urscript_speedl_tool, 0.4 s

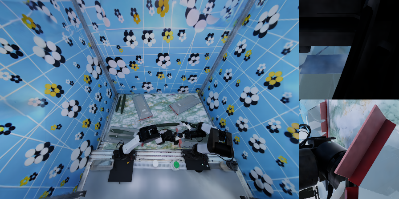R 242 827 273, -90 43 7, 43 90 -1, 1. L 284 891 254, 98 18 -6, -6 0 -100, 21. Camera 915, -3 76 65, 100 4 0

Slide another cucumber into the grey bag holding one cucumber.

speedl(in_tool([0.001, 0.000, -0.001, 0.00, 0.01, 0.01]), a=5) # right
rq_move(255) # right
speedl(in_tool([-0.002, -0.001, -0.001, 0.00, 0.00, -0.01]), a=5) # left
rq_move(165) # left
